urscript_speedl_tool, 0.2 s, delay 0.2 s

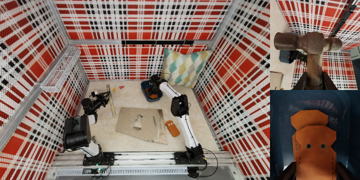R 184 850 677, -8 94 33, 96 -2 29, 64. L -188 661 516, 64 -2 77, -7 -100 4, 21. Camera 884, 1 76 64, 100 -1 0

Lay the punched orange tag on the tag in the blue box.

speedl(in_tool([-0.013, 0.001, 0.035, 0.00, 0.00, 0.00]), a=5) # right
rq_move(82) # right
speedl(in_tool([0.000, 0.000, 0.000, 0.00, 0.00, 0.00]), a=5) # left
rq_move(255) # left
